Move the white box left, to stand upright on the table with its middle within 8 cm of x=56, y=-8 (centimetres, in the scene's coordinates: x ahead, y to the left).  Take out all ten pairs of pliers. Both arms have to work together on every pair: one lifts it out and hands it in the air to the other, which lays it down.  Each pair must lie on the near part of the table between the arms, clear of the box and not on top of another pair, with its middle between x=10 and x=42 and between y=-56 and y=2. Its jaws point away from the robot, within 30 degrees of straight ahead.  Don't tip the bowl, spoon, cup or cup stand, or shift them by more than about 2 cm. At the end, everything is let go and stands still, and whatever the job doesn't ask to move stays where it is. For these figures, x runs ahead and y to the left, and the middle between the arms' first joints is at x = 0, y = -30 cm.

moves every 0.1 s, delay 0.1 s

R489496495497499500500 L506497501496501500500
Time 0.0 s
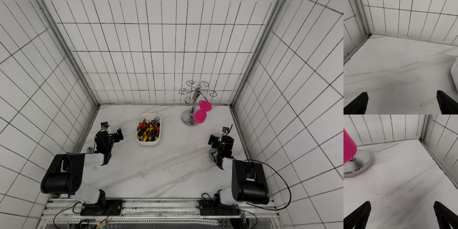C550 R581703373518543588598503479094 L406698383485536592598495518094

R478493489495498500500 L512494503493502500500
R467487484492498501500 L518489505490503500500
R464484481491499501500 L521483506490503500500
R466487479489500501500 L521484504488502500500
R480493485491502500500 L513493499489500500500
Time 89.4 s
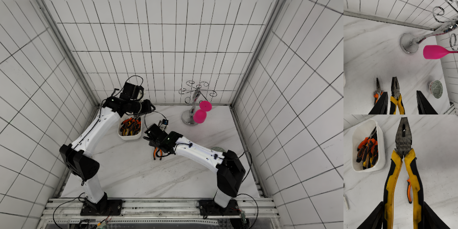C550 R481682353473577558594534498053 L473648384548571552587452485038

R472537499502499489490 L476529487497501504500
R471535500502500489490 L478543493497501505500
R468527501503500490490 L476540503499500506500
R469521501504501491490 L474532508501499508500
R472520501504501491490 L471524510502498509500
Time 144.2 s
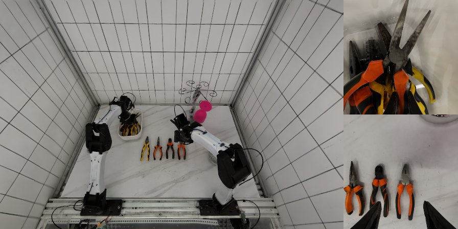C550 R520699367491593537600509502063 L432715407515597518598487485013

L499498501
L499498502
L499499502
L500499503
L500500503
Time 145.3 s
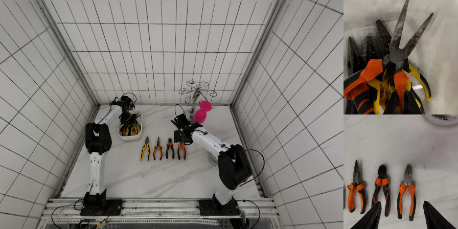C550 R518696366484590540599513510063 L433712406513597520599489488013

R493465502515487511500 L494430507511503498490
R494472503513488510500 L494434506510504498490
R495473502513488510494 L503441493510508493490
R495469502514486511494 L513447481511512488490
R493463502517485513495 L524453472512515484490
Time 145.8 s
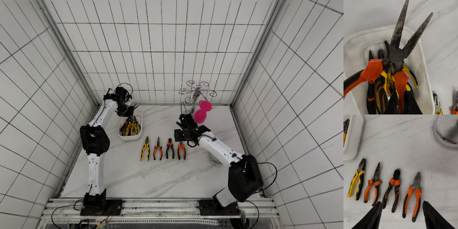C550 R515686366467581549594522528058 L433693407519594530597486483013

R492459502518484514500 L531453477516517481490
R491459501518483514500 L534454483520517480490
R490459501518483514500 L536456486522518479490
R490460500518483514500 L537457486522518478490
R490460499519482514500 L538454486523519478490
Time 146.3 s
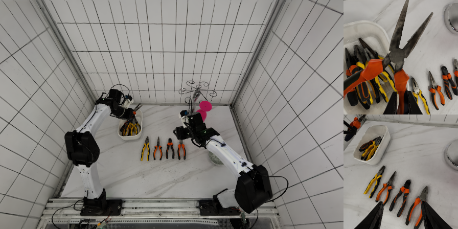C550 R512674367446565554583529549057 L443682396543583535588469465013

R490458499519482515495 L539452486524519478490
R490457499519482515495 L539451484524519478490
R490456498520482515500 L539450483524520477490
R489455496520482515500 L540450481524520477490
R490455495520482515500 L540450479524521477490
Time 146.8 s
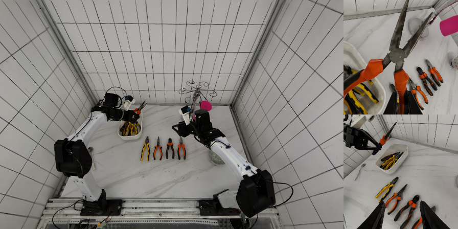C550 R509662368427544551566530569052 L453672389567563539572458445013

R491454494520481515500 L540450477524520477490
R492454494520481515500 L539448476524520477490
R492455494520481515500 L538448474524520476490
R492456494520481514494 L537446473524520476490
R492458495520482514494 L536446472524520476490
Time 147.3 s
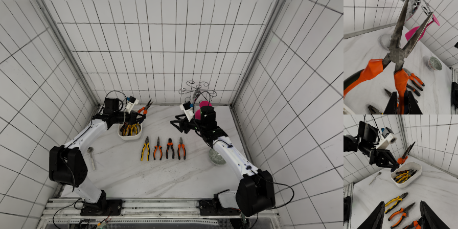C550 R505648367411521541545524586050 L466662381586538534550455426013

R493457495519482514495 L535445470524520476490
R494453495520482515500 L533445469525519476490
R495451494520483515500 L532445467525519477490
R495449494520483515500 L530444466526519477490
R496448492520483515500 L529444465526518477490
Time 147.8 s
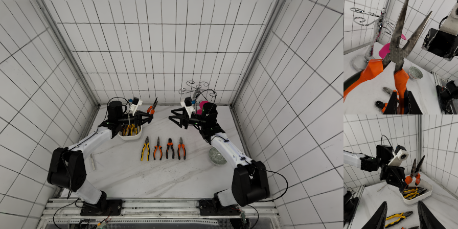C550 R501637367403499523523512596045 L479651373597509521523460411013

R497448492520483514500 L527448464525518477490
R500456492518486512500 L521460470521515481490
R502463492515489510500 L515471476517512485490
R505473491510493507500 L506481483512507490490
R506481493506497504500 L501486488509504493490
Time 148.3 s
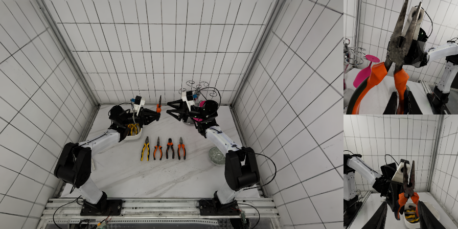C550 R498625367402483504505496600045 L488638364599486503499476403013

R506488496503499502500 L500491491506502495490
R506491499 L500495494505501497490
R506492501 L500498496503500498490
R505493502 L501500497
R504494502 L501501498
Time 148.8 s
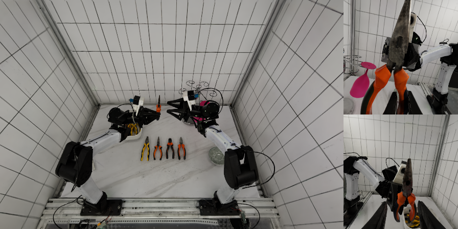C550 R499623365402481502503493600045 L488635362599483500497481402013

R503497501 L501502499
R501499500 L500503500
L500502501
L500501502
hold
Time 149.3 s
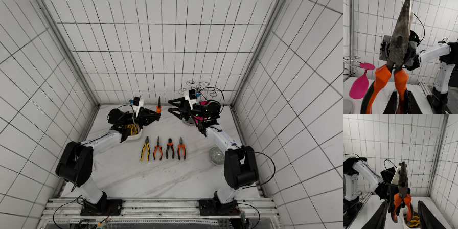C550 R499622366402481502504494600045 L488636361598482500497482402013

hold
hold
hold
hold
hold
hold
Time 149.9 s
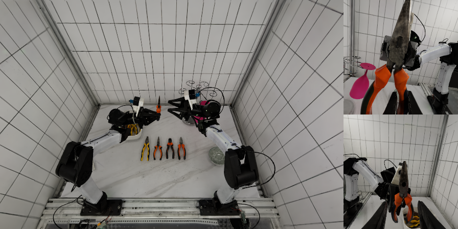C550 R499622366402481502504494600045 L488635362598482501497482402013

R490496501499500500500
R481493503498499499500
R479491504
R477492503
R479500506497500499500
R481503507496501499500
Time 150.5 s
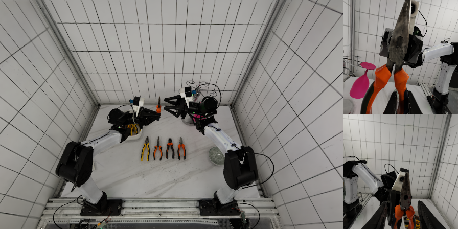C550 R494618365402482501502493600045 L488636362598482501497481402013

R483504508497501499500
R485505508497501499500
R488506508
R488507508
R486507507
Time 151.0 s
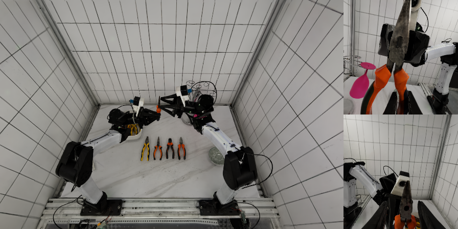C550 R490617365402482502503495600045 L488636362598482501497481402013

R485507507
R487507506
R490507507
R492507506
R493507506
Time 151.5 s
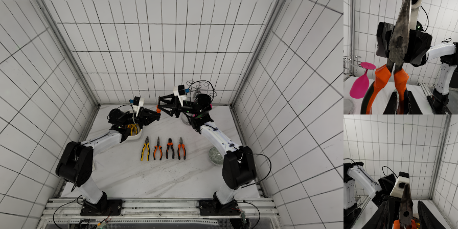C550 R488617366402482503504495600045 L488636362598482501497481402013

R493507505
R493507505
R494506504
R497504502
R499500501
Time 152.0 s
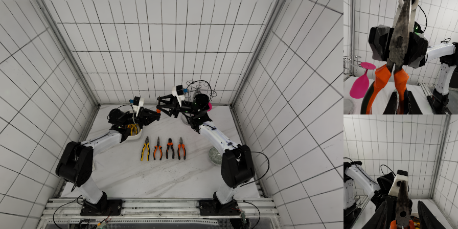C550 R486619367402483503503497600045 L488636362598482501497481402013

hold
hold
hold
hold
hold
R500501500500500500460
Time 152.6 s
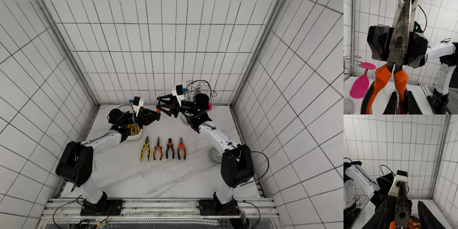C550 R486619367402483503503496600045 L488636362598482501497481402013

R500501500500500500460
R500501500500500500476
R500501500500500500482
R500501500500500500482
R500501500500500500482
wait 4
L500500499501500500516
L500500499501500500516
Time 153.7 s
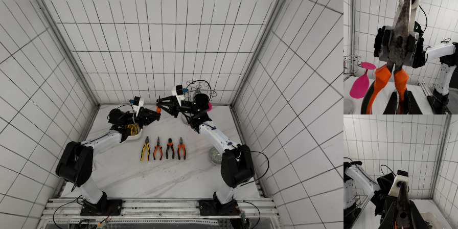C550 R486619367402483502503496600019 L488636362598482501497481402014

L500500499501500500514
L500503500
R501498499 L500504500
R501498499 L500504500
R501498499 L491506500
R501498499 L481508500
R507503496498502498490 L469513501496498503500
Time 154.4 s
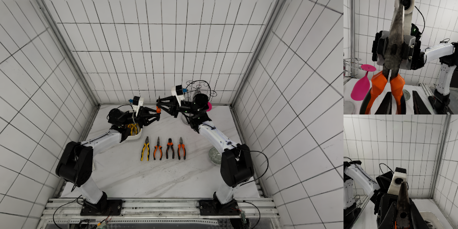C550 R486619368402483503503497600019 L487635362598481500497484401027

R513507493496504495490 L459517504494496505500
R514507492495504495490 L465514501494497505500
R505510486494507492490 L472511499493495508500
R496517483492510489490 L478513500490492511500
R494519487492510490490 L484514500490493510500
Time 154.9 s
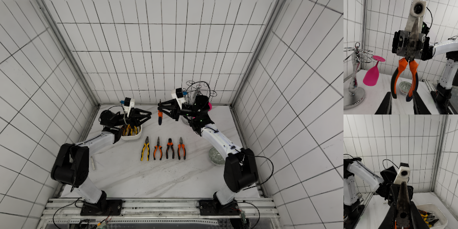C550 R488624365401491509509505600019 L475640365599488510507478403027

R488527485490510487490 L482521505489490511500
R487533487489512485490 L481530511486487512500
R491529490491511488490 L483528511486488511500
R490529486490511487490 L481526510487487512500
R490529486490512486490 L480524510488486513500
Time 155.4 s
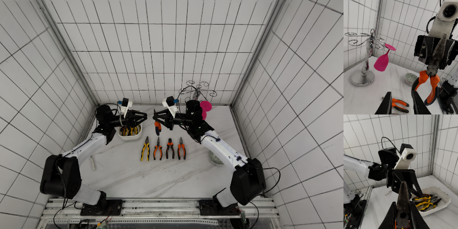C550 R481636359402509520522516596019 L470647368597503524523468408027

R492521487492510489490 L483516508491489510500
R491523485491510488490 L480515508491488511500
R491526485490512487490 L479516508490487512500
R494520487493510490490 L482512506492489510500
R493521485491510490490 L480512506492488511500
